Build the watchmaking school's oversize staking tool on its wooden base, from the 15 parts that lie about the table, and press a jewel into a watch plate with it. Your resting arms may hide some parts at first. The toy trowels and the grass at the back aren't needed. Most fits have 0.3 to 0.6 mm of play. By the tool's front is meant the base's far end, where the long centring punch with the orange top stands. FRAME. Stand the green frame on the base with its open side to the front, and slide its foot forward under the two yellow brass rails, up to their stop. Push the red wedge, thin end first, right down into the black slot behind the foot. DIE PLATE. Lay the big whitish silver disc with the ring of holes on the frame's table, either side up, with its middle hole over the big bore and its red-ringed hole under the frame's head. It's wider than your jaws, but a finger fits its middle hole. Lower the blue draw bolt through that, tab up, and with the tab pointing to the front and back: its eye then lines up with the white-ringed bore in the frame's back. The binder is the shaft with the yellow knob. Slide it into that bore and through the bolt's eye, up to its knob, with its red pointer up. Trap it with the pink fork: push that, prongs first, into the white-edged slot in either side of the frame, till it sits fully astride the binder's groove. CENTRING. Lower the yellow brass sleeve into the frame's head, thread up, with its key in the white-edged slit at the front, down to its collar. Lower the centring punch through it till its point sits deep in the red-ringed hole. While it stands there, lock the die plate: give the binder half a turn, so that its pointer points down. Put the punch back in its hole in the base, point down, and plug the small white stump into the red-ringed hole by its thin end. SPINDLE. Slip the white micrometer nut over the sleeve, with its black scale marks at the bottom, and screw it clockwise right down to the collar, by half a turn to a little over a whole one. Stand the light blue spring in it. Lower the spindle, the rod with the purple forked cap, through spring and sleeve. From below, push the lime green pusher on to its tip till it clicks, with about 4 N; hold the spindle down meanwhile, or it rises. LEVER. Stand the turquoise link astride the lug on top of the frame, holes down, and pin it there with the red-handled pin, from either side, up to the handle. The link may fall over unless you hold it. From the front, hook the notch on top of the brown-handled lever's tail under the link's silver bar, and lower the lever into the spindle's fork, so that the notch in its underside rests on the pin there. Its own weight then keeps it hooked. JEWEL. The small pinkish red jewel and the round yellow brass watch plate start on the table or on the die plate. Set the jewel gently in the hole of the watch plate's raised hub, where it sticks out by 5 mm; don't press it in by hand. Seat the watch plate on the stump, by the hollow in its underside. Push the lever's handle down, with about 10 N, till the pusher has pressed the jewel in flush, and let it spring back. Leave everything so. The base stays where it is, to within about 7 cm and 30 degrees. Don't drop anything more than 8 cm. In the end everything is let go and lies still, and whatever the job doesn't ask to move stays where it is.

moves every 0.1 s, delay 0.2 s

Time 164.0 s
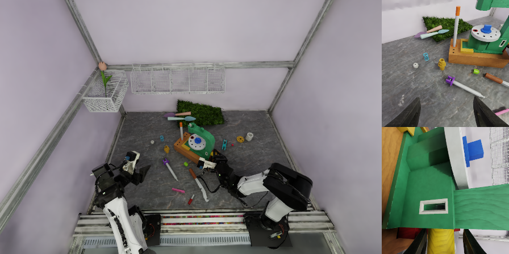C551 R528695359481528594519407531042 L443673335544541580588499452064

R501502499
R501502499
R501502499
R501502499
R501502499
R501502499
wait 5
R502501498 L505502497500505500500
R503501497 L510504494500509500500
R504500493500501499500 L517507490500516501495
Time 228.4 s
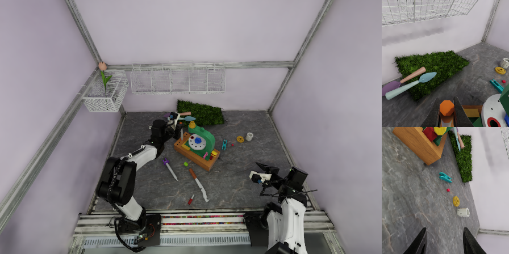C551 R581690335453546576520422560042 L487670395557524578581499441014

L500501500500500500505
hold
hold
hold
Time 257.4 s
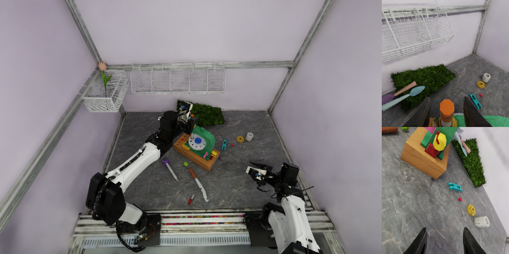C551 R571691337441548565536444575042 L503642384556522580582498443039

R483488518487506520500
R482488517487505521500
R482487518487505521500
R482486519487505521500
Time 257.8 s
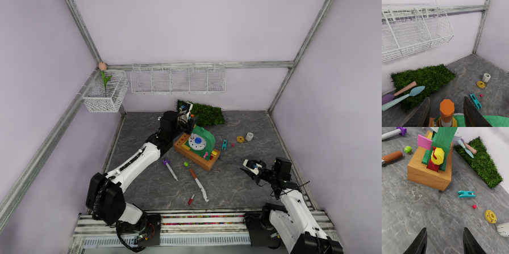C551 R564691340433547557547467582042 L503642384556522580582498443039

R480484519488504521500
R478483518488503522500
R477482518489502523500
R477481518489502523500
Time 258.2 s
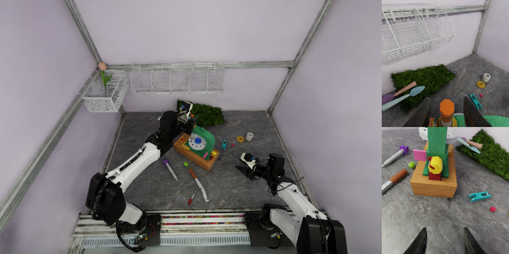C551 R558692343426544551554494584042 L503642384556522580582498443039

R477481518489502523500
R477480517489502523500
R477481517489502523500
R477482515490501522500
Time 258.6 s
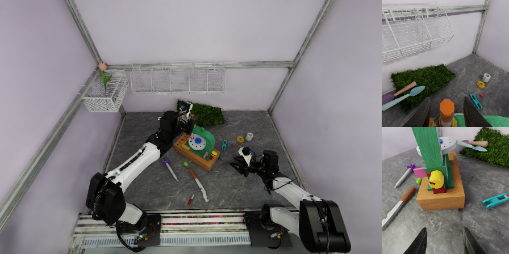C551 R552691347419536545554520581042 L503642384556522580582498443039

R480483514491501520500
R484484511494501517500
R487486509495501514500
R489489507496501512500
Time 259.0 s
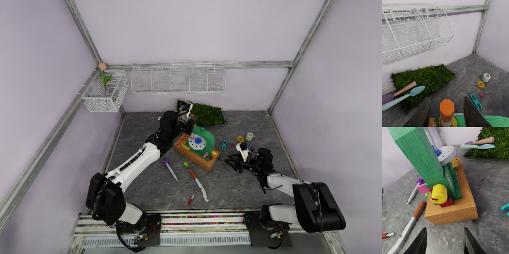C551 R546690351413527542550542576042 L503642384556522580582498443039

R490493505496500510500
R493494503498500507500
R494497501499499505500
R495499499500499503500
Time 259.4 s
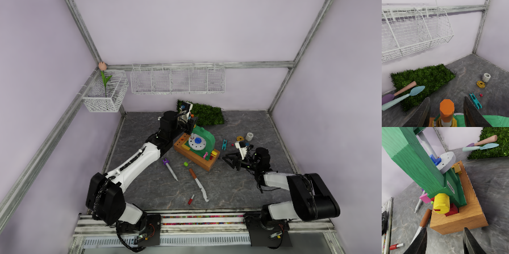C551 R543689353411522541546552572042 L503642384556523580582498443039

R495503498499499502500
R496502498
R498500499
hold
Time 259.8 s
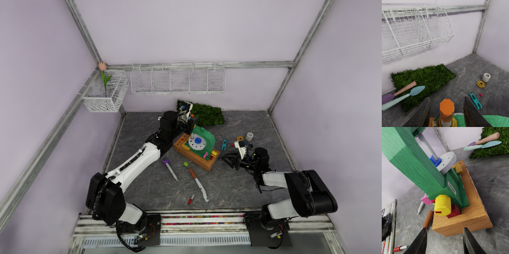C551 R542689353411521540545555571042 L503643384556523580582498443039

hold
hold
hold
hold
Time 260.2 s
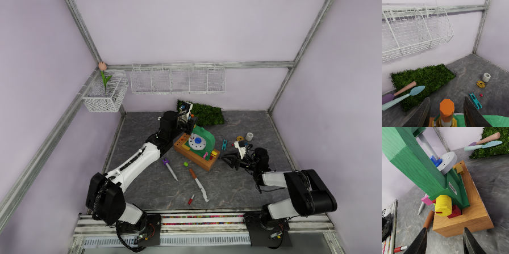C551 R542689353411520540544555571042 L503643384556523580582498443039

hold
hold
hold
hold
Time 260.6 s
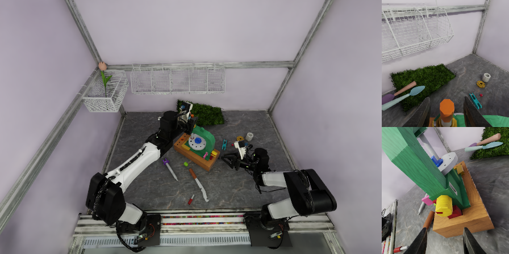C551 R542689353411520540544554572042 L503643384556523580582498443039

R497500503501501500500
R494498506503502500500
R487499510503502500500
R485499514503503500500
R488497515503504500500
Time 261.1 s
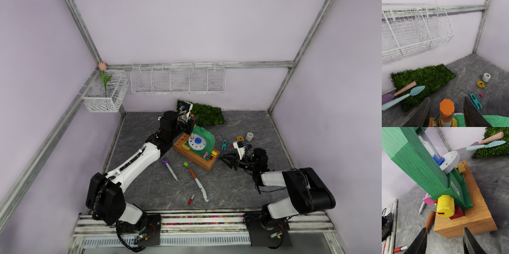C551 R539690352410520538543554572042 L503642384556523580582498443039

R490494517504504500500
R492492517505504500500
R491494516504503500500
R495494514503503500500
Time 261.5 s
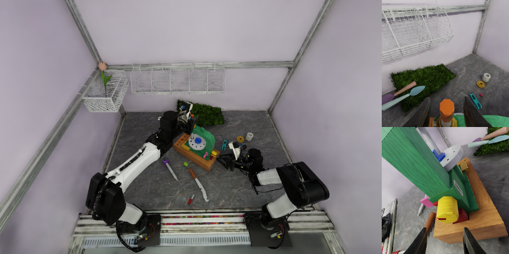C551 R535692353410520538543554572042 L503643384556523580582498443039

R496493513503503501500
R495493513503503501500
R493495513502502501500
R493495513502502500500
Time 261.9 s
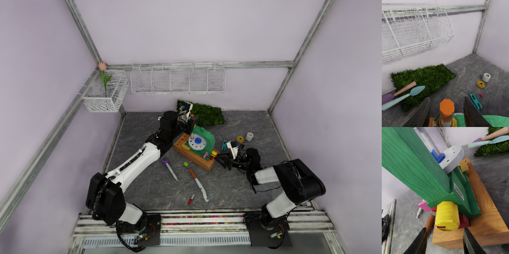C551 R533692354410521538543555572042 L503642384556523580582498443039

R494494513503502500500
R496493511503502500500
R499494510503502500500
R500494509503503500500
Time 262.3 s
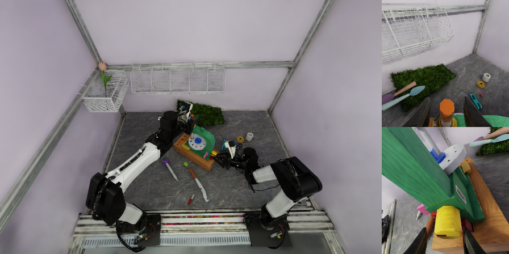C551 R531693355410521537542555572042 L503642384556523580582498443039

R500494510503503500500
R500494509503503500500
R501494509502502500500
R500494508
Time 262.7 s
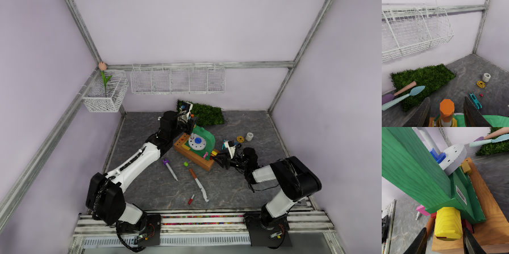C551 R531693356410521538543554572042 L503642384556523580582498443039

R500496506
R501500502
R501502500
R501502500
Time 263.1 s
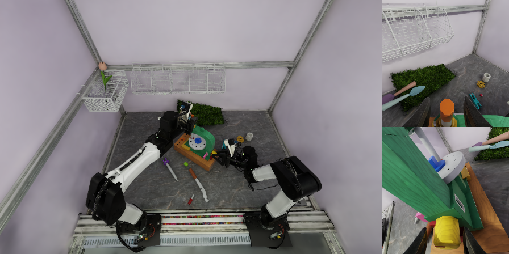C551 R530691357410519540544553573042 L503642384556523580582498443039

R501502499
hold
hold
hold
R500500499500500500460
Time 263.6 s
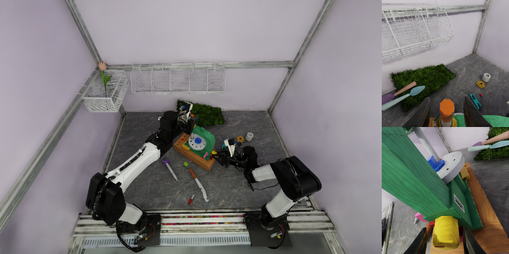C551 R530691357410520540544553572042 L503642384556523580582498443039

R500500499500500500460
R500499499500500501473
R500500500500500501473
R500500500501500500473
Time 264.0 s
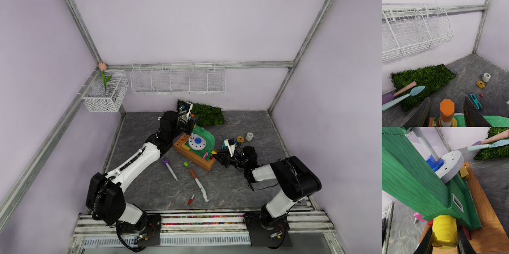C551 R530692357410520540544554572028 L503642384556523580582498443039

hold
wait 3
R502501501506501496490
R503502502512501491490
R503502503518502487490
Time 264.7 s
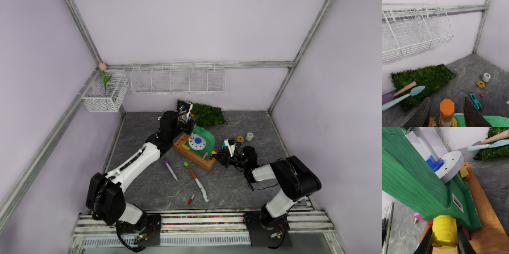C551 R530692357410520540544553572028 L503642384556523580582498443039

R503502503522502484490
R503501503523503482490
R503500503524502481490
R503500503525502481490
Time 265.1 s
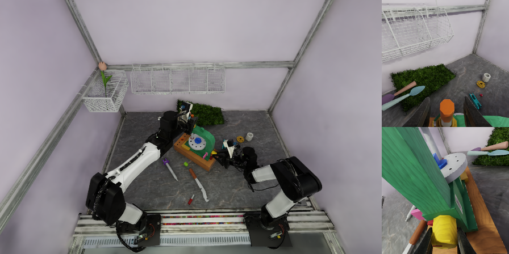C551 R530692357413522543549535580028 L503642384556523580582498443039

R503499502525502481490
R501499501520501485490
R500499499515500488490
R500499499510500492490
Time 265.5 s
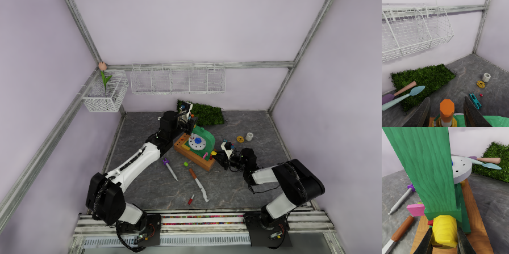C551 R530693357417525549552507585028 L503642384556523580582498443039

R500499499506500495490
R500499499504500497490
R500499499503500498490
R500499499502500498490
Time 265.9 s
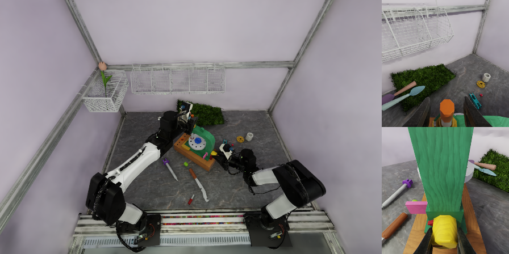C551 R530693357418526551552501585028 L503642384556523580582498443039

hold
hold
hold
hold
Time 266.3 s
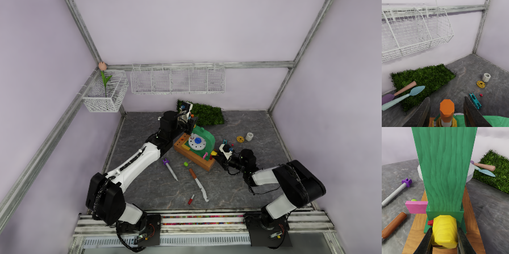C551 R530693357418526551553498585028 L503642384556523580582498443039

R500499499500500500516
R500499499500500500516
R500499499500500500515
hold
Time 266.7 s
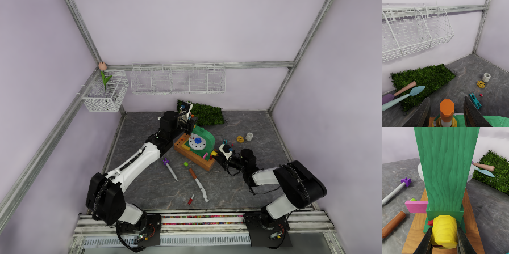C551 R530692357419526552553498585042 L503642384556523580582498443039

R500502499
R500503499
R500502499
hold
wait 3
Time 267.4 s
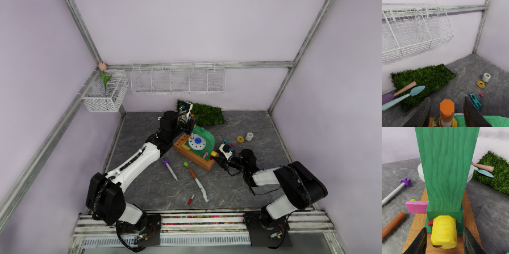C551 R530692357419526552553498585042 L503642384556523580582498443039

R499500498492499505500
R498500496486499510500
R498499496480498515500
R498497497477498518500
R499496500475498519500
R498494502474498520500
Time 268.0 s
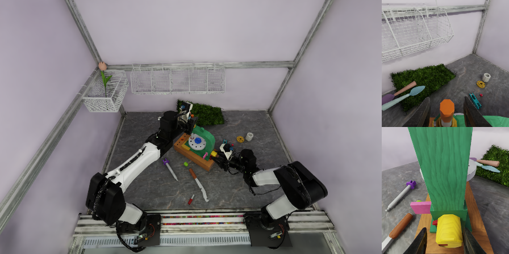C551 R530692355416525547552515584042 L503642384556523580582498443039

R497491504475498520500
R497489505476498521500
R499492506478499519500
R500495507479500518500
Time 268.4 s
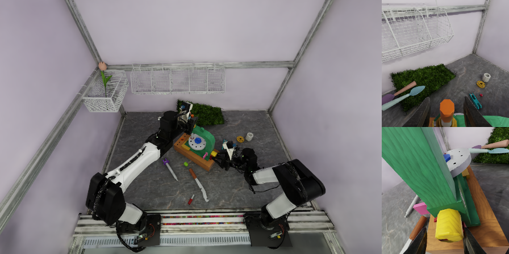C551 R530693355411522540546548575042 L503642384556523580582498443039

R500495508483500515500
R499492507489500512500
R499490507493500509500
R499489506497500506500
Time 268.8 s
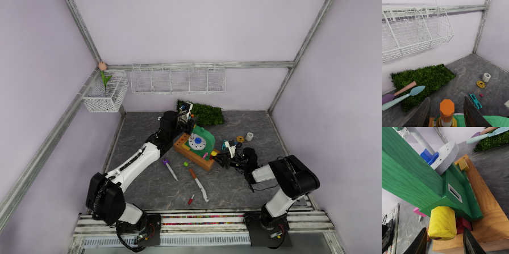C551 R531694356409520537540566563042 L503642384556523580582498443039

R499491507499500504500
R500492507501500503500
R500492507502499503500
R500492507502499503500
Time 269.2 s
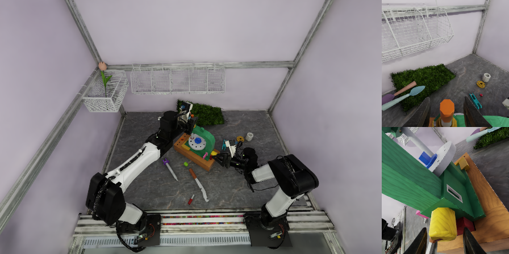C551 R531693356409519537539569561042 L503642384556523580582498443039

R500494506502499502500
R499497503
hold
hold
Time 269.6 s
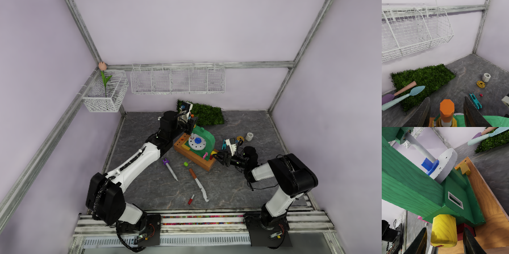C551 R531691358408516537537569562042 L503642384556523580582498443039

hold
R500500500500501500460
R500500500500501500460
R500500500500501500473
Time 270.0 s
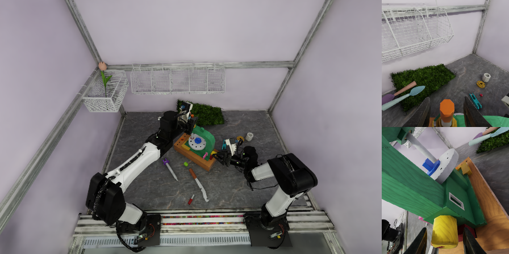C551 R531691358408516536536569562028 L503642384556523580582498443039

R501500500500501500473
R501500501500501500473
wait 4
R500502500506500495490
R501505501511501490490
R502505502517502486490
R503505503520503483490
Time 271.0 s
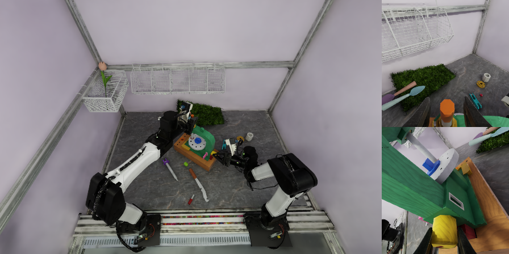C551 R531692358408516537538565566028 L503642384556523580582498443039

R503503503523503481490
R504502504525503480490
R504502504526503480490
R504501504526503480490
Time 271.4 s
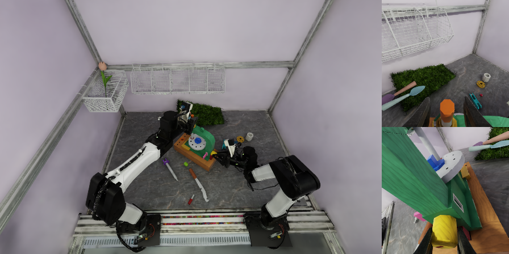C551 R530692357411521541546543577028 L503642384556523580582498443039

R503500504527503480490
R503500504527503480490
R503499503526503481490
R503499503526502481490
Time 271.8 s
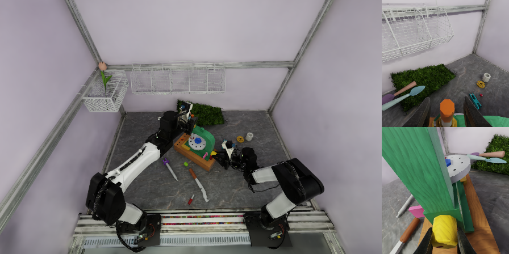C551 R530692357415525547551516584028 L503642384556523580582498443039

R502499502522502484490
R502498502519501486490
R502498502517501488490
R502498502516501489490
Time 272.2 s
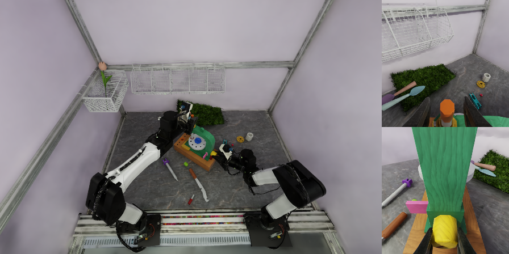C551 R530693357418526552552495585028 L503642384556523580582498443039

R502498501516502489490
R502498501516502489490
R502497502516501489490
R502497502516501489490
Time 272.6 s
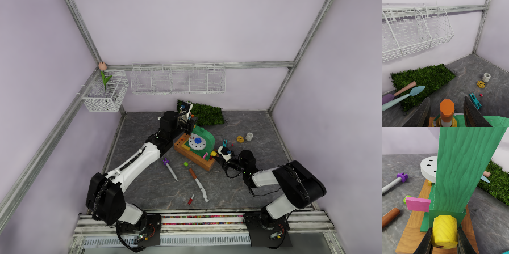C551 R530693356421526555551481584028 L503642384556523580582498443039

R502497502516501489490
R501497501516502489490
R501496501516502489490
R501496502516501489490
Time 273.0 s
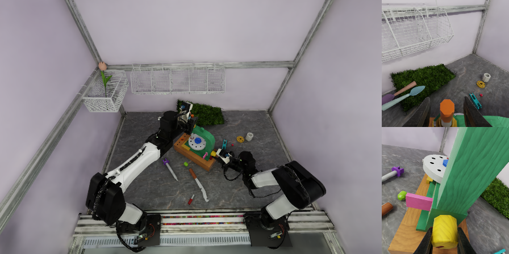C551 R530693356423526559549465580028 L503642384556523580582498443039

R502496502516501489490
R502495502516501490490
R502495502517502490490
R502495502517502490490
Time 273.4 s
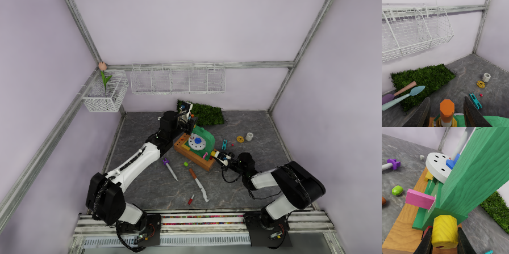C551 R530694356425526561546453576028 L503642384556523580582498443039

R502495502517502490490
R502494502517501490490
R502495502516501490490
R501496501516501491490
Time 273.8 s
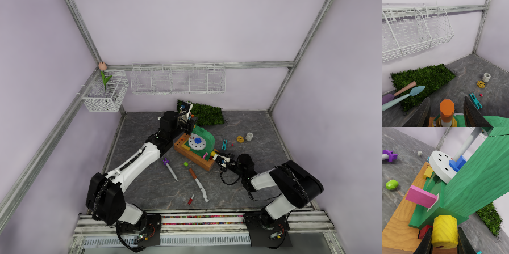C551 R530694356428524565542441569028 L503642384556523580582498443039

R501497501512501492490
R501499500509501494490
R501499500506500496490
R501499500505500497490
